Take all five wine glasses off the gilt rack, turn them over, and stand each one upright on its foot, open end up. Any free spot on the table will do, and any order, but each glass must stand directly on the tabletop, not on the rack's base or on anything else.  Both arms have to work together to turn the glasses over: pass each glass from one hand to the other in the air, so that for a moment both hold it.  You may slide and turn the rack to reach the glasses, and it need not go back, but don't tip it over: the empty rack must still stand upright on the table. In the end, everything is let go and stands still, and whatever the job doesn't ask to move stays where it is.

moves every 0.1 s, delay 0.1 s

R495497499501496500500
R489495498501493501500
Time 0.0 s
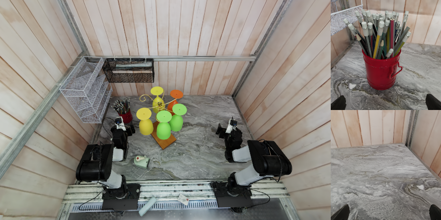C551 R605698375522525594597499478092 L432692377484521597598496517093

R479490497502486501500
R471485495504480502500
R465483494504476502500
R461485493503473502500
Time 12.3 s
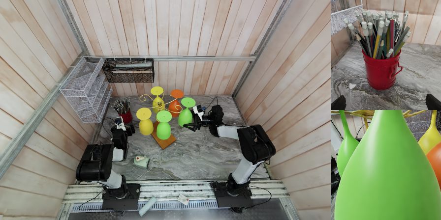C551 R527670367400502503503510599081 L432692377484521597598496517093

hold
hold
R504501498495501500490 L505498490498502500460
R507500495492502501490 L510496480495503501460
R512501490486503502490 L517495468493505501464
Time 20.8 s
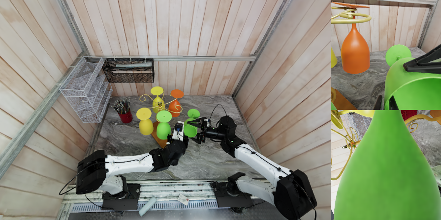C551 R529659345404513526504595468081 L524658346533514593594493468006

hold
hold
hold
L499501500500499500505
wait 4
R500500500500500500514
R500500500500500500511
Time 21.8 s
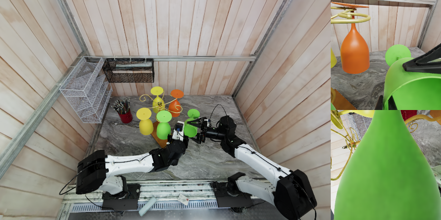C551 R529659345404513526504595468082 L524658346533514593594493468004

R500500500500500500509
hold
hold
hold
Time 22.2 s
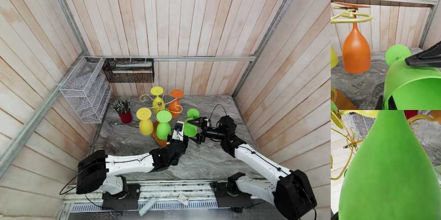C551 R529659345404512526504595469091 L523658346532514594595493469004

R511500497
R521499494
R533498488
R540499483499499499500
R536504481498497498500 L500502499
R520511480503497495500 L494504493496502504500
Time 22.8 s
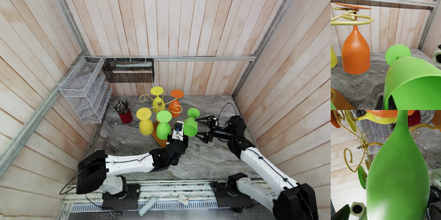C551 R539655345405510530502596472091 L524657346532513594595491469004

R505515481507497492500 L489505487493502506500
R495515484512499490500 L479505477487504508500
R491516487515502488500 L473502468483505508500
R493518493510503490500 L478500473485505507500
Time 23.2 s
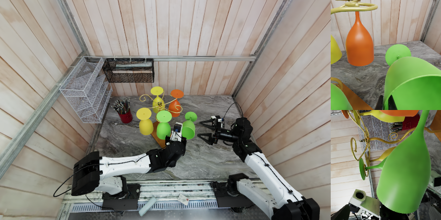C551 R543653340406512531508599486091 L520660342532522592595496468004

R494520498510506490500 L477502473483505508500
R494521501511507489500 L473508470481505510500
R495520500510506491500 L475509473482505509500
R495518501512507490500 L470505472481504509500
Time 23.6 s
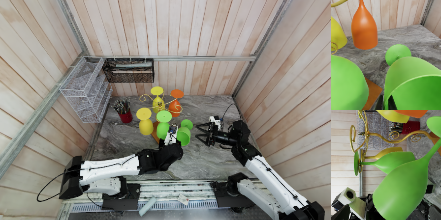C551 R539655338408514535516599502091 L513660334533538586594497465004

R495517502513508490500 L465505472480504510500
R495515501512506491500 L469504474482504509500
R495514502513507491500 L462503476482504509500
R495514503514508491500 L458503478481503510500
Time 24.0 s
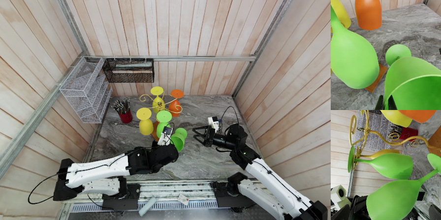C551 R536656337410516541524596515091 L504660327532555577593499462004

R495514502514507491500 L459501480482503509500
R496512504514508491500 L455497485482502509500
R497511505514508491500 L452496488482502509500
R495511504514508491500 L449494489482502509500
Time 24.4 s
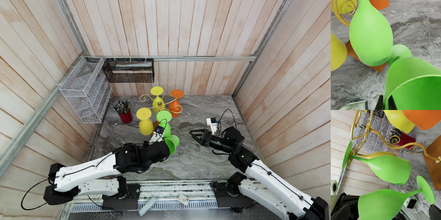C551 R533657336413516546532591528091 L493660323529569567592499461004

R499512504510507493500 L462495488486504507500
R499512504511507493500 L464494490487505506500
R498511504511507493500 L462493494487505506500
R495511502513506492500 L456489498487503506500
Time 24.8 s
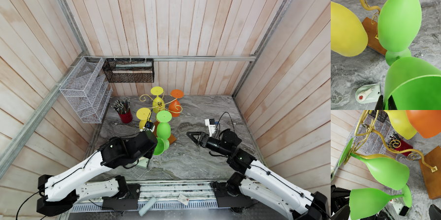C551 R531658336416515552539584538091 L480658324523579557593499464004

R497511503510506494500 L467489494490505504500
R498512504511506493500 L470492495491507503500
R497513504511507493500 L469496499491507503500
R495512502513506492500 L463495505492504503500
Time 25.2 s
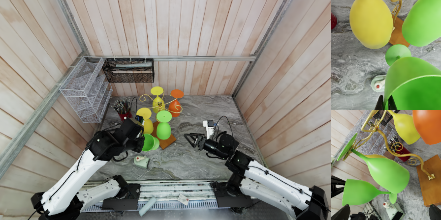C551 R529658336418513556544576547091 L467655327517585550595500468004

R497511503510506493500 L476495501494507502500
R499510504511506493500 L480496503496509501500
R498510503512507493500 L479496507497508500500
R495512501513506492500 L471495513498504500500
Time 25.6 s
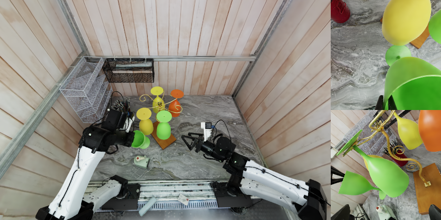C551 R527659335420511559550568554091 L457655330513588546596501471004

R497512502510505493500 L480494510499505499500
R499510503511506493500 L484498512498506499500
R498509502512506493500 L483501516497505498500
R495511500513506492500 L477503522495501498500
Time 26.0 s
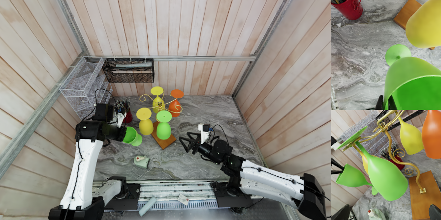C551 R524659335423508563556557561091 L445656336509590543597502475004

R497511501510506494500 L484502517497502498500
R499509502511506494500 L487504518496502498500
R499508502512506494500 L486506520495501499500
R496509501513506493500 L481510526492499499500
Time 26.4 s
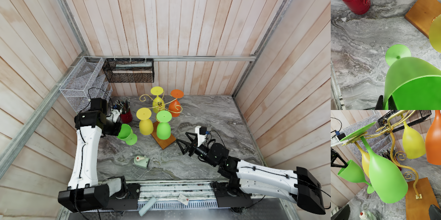C551 R521660334425504566561545565091 L437660343507593535598501479004

R498509500510505494500 L485509521493499499500
R498508500511505494500 L485512519493499500500
R499506500513506494500 L484515518492498501500
R496509499514505492500 L480519522489497502500
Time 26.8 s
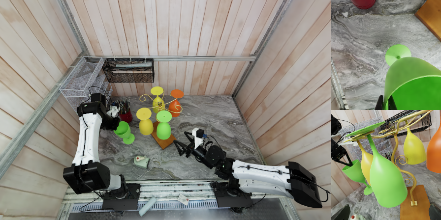C551 R519660334428500569565533568091 L431666350507597525598498481004

R499510500510505493500 L484515517491497502500
R498507500513506493500 L488519511493498502500
R495506499516506492500 L491522505495498502500
R494509498517506491500 L494524502496499501500
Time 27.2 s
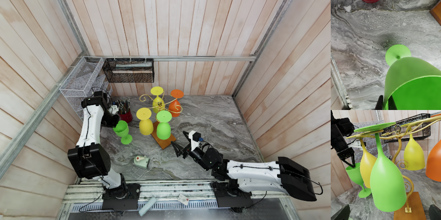C551 R517661334430496571569522569091 L427673356504599515599499484004

R497508498516506492500 L496529499496499500500
R502502499511504496500 L498524498
R505501499506503498500 L499518499
R506502499502502499500 L499512500
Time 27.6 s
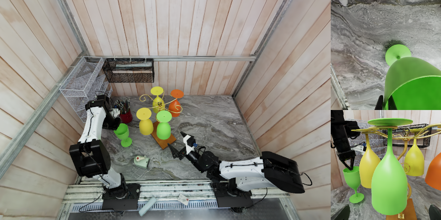C551 R513662333432490573573504569091 L425682357502599512599500484004

R505507499 L499509499
R504509499 L500505498
R504509498 L500502497
R503508498 L500499496
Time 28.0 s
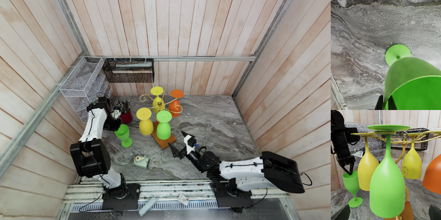C551 R514662334433489573574502568091 L425685358502599513599500484004

R502505499 L501499495
R501502500 L501499494499499498533
L501499494498500498533
L501499495499500498519
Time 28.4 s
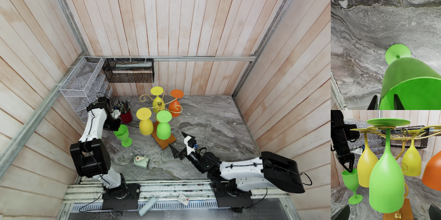C551 R514663333433490573574502568091 L425685358502599513599500485026

L503499496
L503498497
L503498497
L502489498
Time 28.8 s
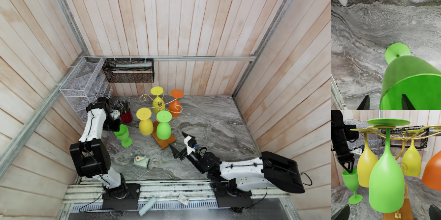C551 R514663333433490573574502568091 L425685357503599513599499485036

L501482498
L500477500
L499476502
L499480501
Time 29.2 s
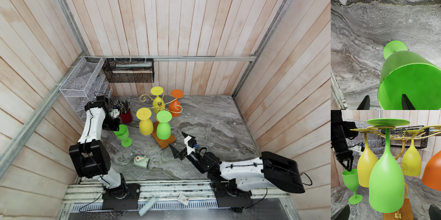C551 R514663333433490573574502568091 L425681356503599513599498485036

L499484500
L499486500
L499487501
L499489502
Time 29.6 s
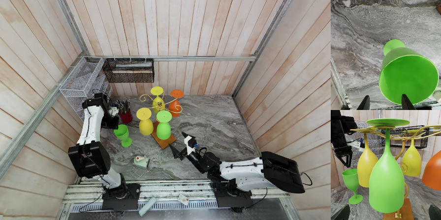C551 R514663333433490573574502568091 L425677356503599513599498485036

L499489502
L499491503
L499494503
L499497504
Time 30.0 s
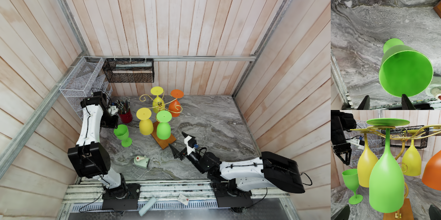C551 R514663333433490573574502568091 L425674355503599513599499485036

L499498504
L498498505
L498498506
L498499505
